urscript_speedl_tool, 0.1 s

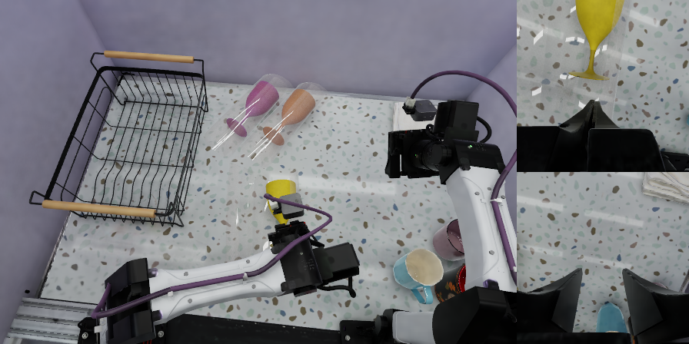R 328 685 350, -5 84 54, 100 0 9, 56. L 73 744 173, -3 79 61, 97 -12 19, 0. Camera 867, 0 90 44, 100 0 0

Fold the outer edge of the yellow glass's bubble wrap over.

speedl(in_tool([0.000, 0.000, 0.000, 0.00, 0.00, 0.00]), a=5) # right
rq_move(91) # right
speedl(in_tool([0.050, -0.007, 0.062, 0.11, -0.01, 0.05]), a=5) # left
rq_move(255) # left
